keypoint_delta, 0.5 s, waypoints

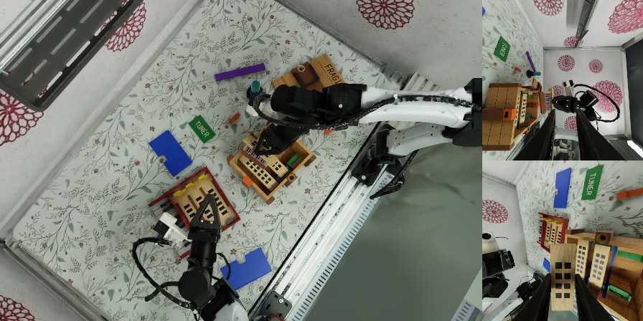R 55 794 184, -59 74 -30, 52 64 56, 31. L -71 747 48, 13 -1 99, 1 -100 -1, 29. Camera 985, 0 98 19, 100 0 0

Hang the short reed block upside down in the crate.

R514495480565573578568524578 L500500500500495500499504500
